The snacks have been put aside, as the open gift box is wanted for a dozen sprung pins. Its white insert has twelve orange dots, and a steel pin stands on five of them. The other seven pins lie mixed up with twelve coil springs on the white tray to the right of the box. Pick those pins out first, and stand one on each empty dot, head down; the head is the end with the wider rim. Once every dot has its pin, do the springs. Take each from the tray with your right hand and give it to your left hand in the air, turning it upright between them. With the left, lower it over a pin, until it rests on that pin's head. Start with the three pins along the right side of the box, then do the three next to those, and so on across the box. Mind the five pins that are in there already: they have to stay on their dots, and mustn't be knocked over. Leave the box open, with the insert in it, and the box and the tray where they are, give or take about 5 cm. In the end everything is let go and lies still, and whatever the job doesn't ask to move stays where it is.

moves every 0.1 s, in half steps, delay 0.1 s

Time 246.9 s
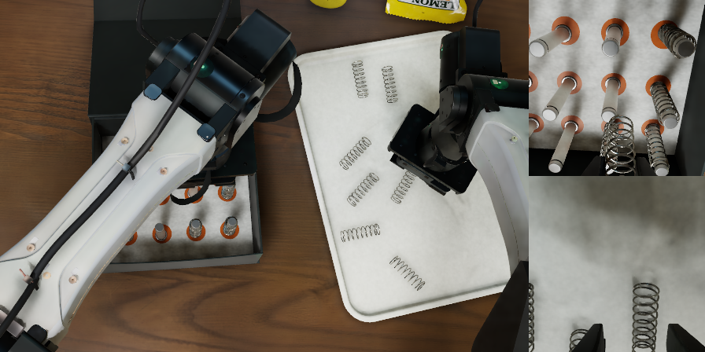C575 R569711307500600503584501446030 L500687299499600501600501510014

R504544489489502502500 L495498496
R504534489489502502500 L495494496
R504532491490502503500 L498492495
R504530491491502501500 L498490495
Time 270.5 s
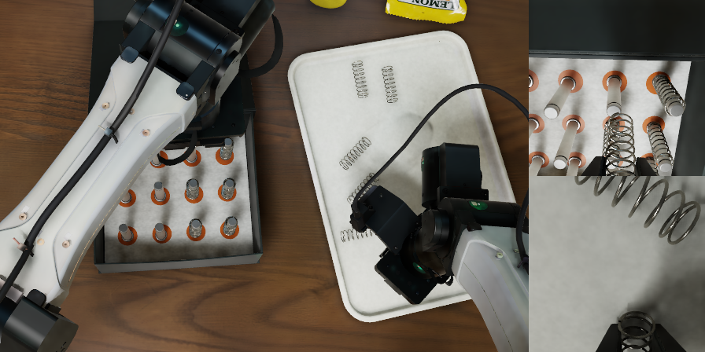C575 R565717276500600498570501572014 L498686310503600505600496509014

L498506499
L500504500
hold
hold
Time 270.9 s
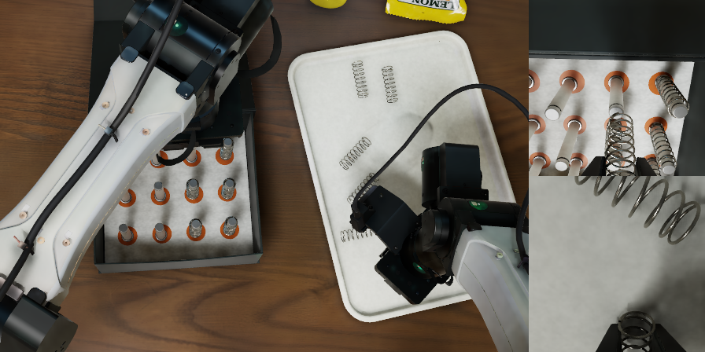C575 R565717276500600498570501572014 L498686310503600505600497508014

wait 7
L498506499
L496508500
L494512498
L493508495
L495506496
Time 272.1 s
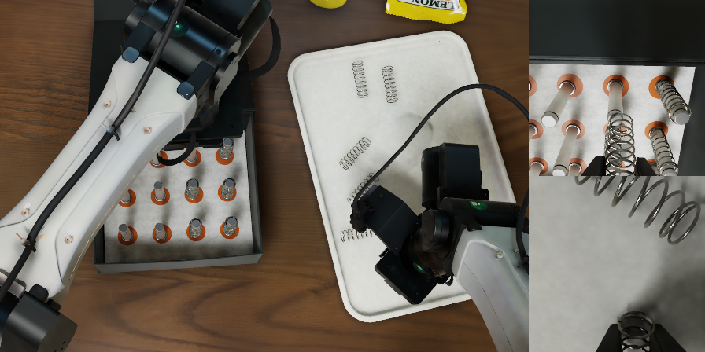C575 R565717276500600498570501572014 L498689310503600504600497508014

L495504496
L495506496
L495510496
L495514496
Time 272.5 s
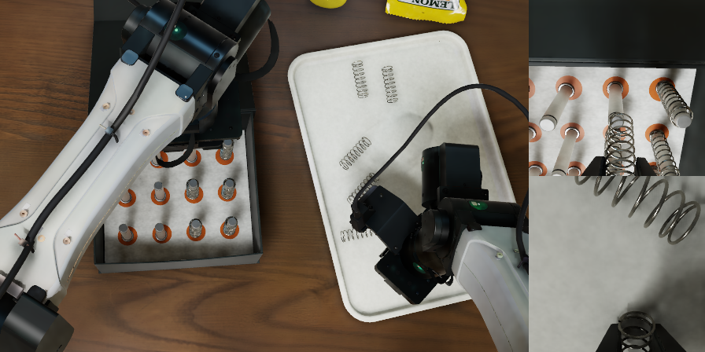C575 R565717276500600498570501572014 L498689310504600505600496508014

L495518496
L495518496
L495518496
L496518494
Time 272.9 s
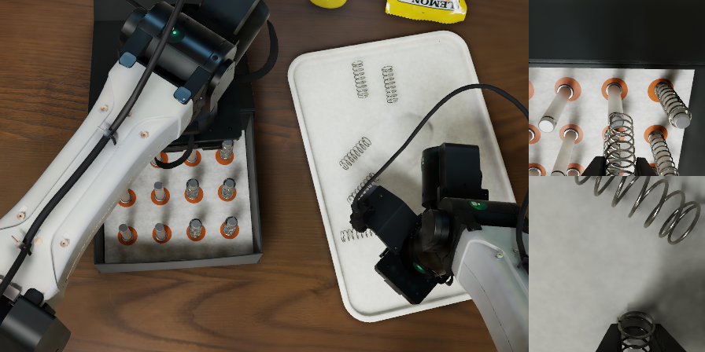C575 R565717276500600498570501572014 L498689310504600506600495508014

L496518494
L495518496
L495518496
L495516496
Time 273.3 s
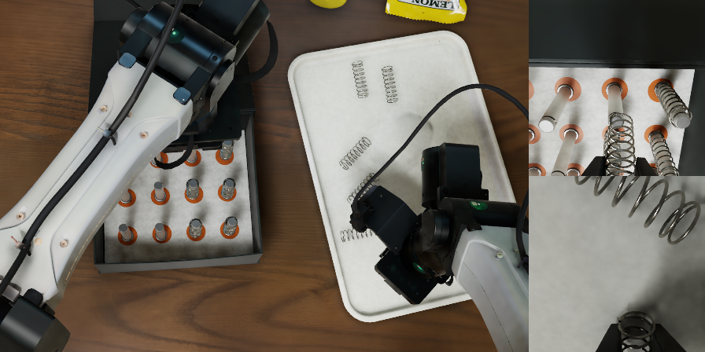C575 R565717276500600498570501572014 L498689310504600506600495508014

L495516496
L495516496
L497516497
L497516497
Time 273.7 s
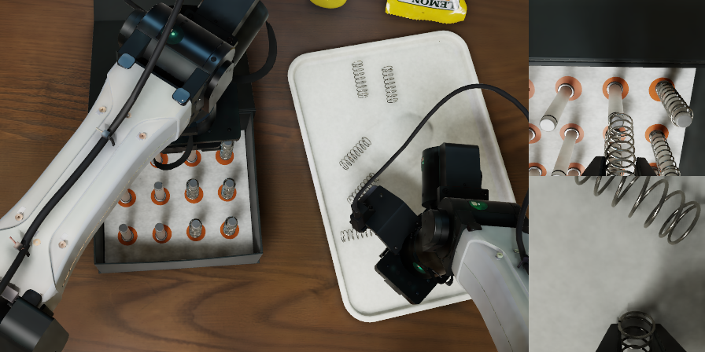C575 R565717276500600498570501572014 L498689310504600506600495508014

L497516497
L497516497
L497516497
L497516497
L497516497
L497516497
L497508497499500502490
L497502497
L496492499502500501490
L498484499
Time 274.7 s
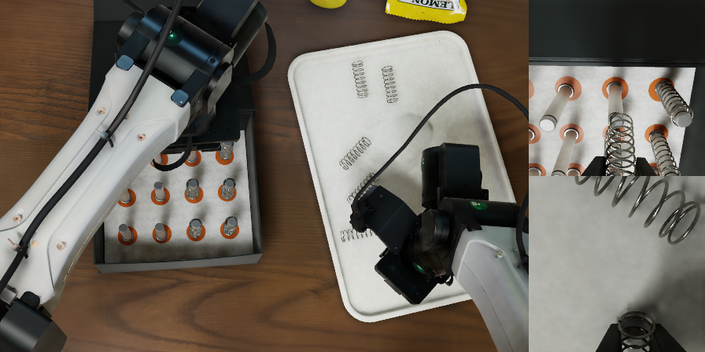C575 R565717276500600498570501572014 L498689310505600507600495508014

L498476499505500498490
L498468499508500497490
L515456495505500498490
L531442493505500498490
L533452502505500498490
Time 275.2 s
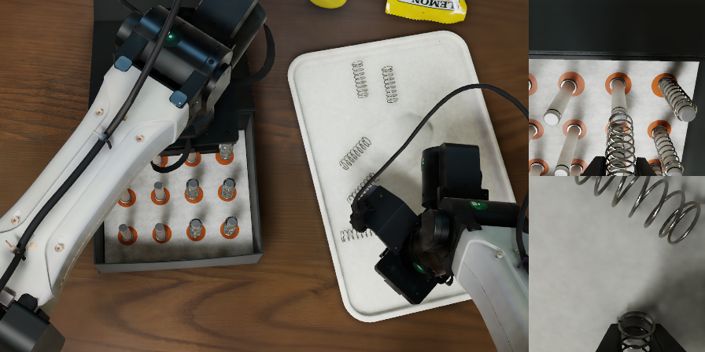C575 R565717276500600498570501572014 L497685309504600506600495508014

L531482510502498501490
L512510509
L499516513497498503490
L497502507
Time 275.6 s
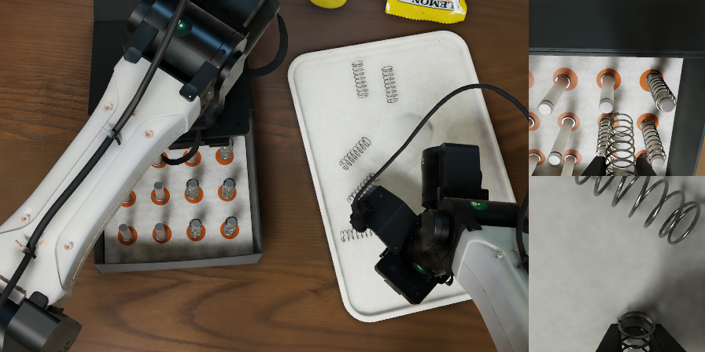C575 R565717276500600498570501572014 L499685310504600505600496508014

L502496507
L502492507
L502490507
L502490507
L504490506
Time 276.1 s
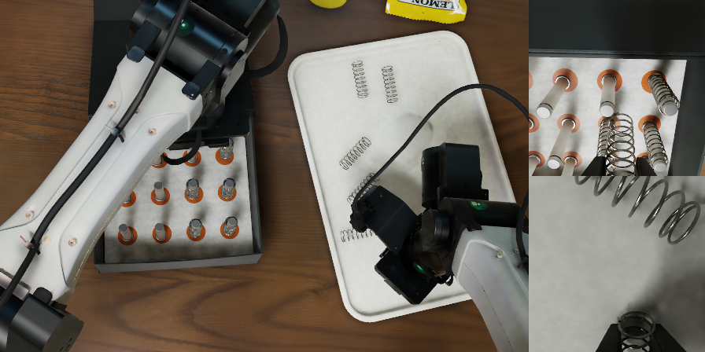C575 R565717276500600498570501572014 L499686310503600504600496508014

L502492505
L501494503
hold
hold
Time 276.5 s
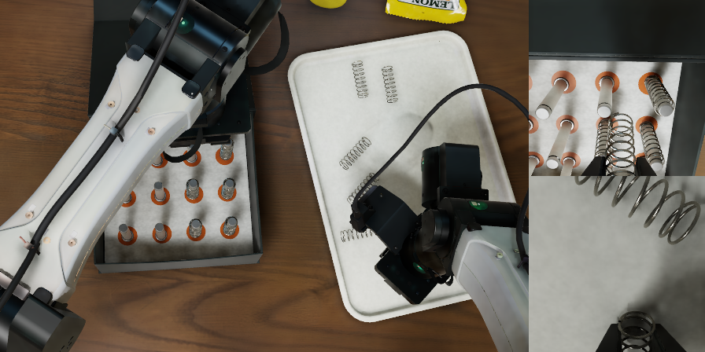C575 R565717276500600498570501572014 L500685310504600505600496508014

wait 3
L497502501
L496506500
L494508500
L491510496
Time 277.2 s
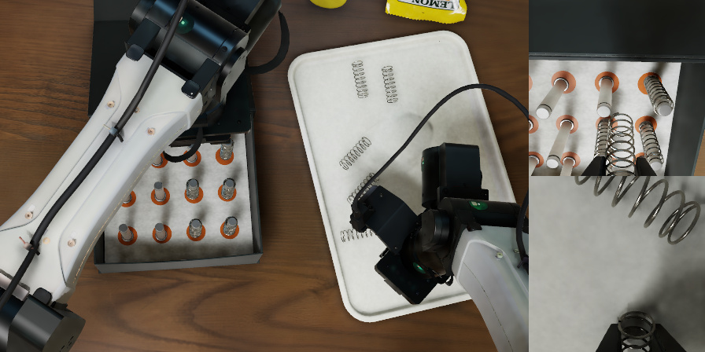C575 R565717276500600498570501572014 L500685310504600505600496508014

L489510496
L489504496
L489496496
L493488497
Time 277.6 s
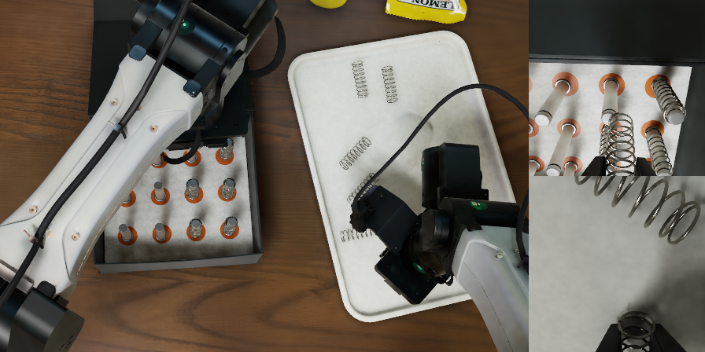C575 R565717276500600498570501572014 L499689310503600503600497509014

L494484498
L494482498
L494482498
L496482499
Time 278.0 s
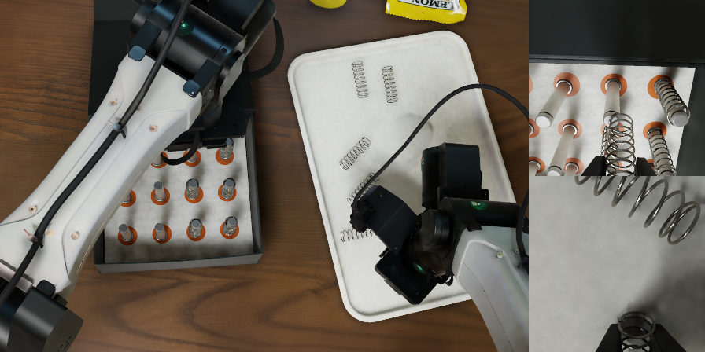C575 R565717276500600498570501572014 L498689310503600503600497509014

L498484499
L498488499
L500494500
hold
